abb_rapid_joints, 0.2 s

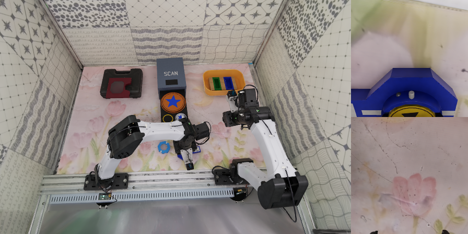R joints 4 55 53 -60 -4 -8, 229 -281 177, 45 10 -89, 20 -98 0, 51. L joints -71 121 89 -58 -1 100, 129 -68 34, 1 -1 -100, -16 99 -1, 40. Camera -187 -10 941, 49 -2 -87, -4 -100 0
T_ROB_R: MoveAbsJ [3.8,55.0,53.0,-59.7,-3.8,-7.6], vmax, fine, tool0;
T_ROB_R: g_MoveTo 50.7;
T_ROB_L: MoveAbsJ [-71.4,120.7,88.9,-57.9,-1.5,99.6], vmax, fine, tool0;
T_ROB_L: g_MoveTo 39.6;

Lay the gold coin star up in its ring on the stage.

T_ROB_R: MoveAbsJ [3.7,54.9,53.1,-59.8,-4.8,-8.0], vmax, fine, tool0;
T_ROB_R: g_MoveTo 50.9;
T_ROB_L: MoveAbsJ [-71.3,120.2,89.0,-58.4,-1.5,99.7], vmax, fine, tool0;
T_ROB_L: g_MoveTo 33.8;
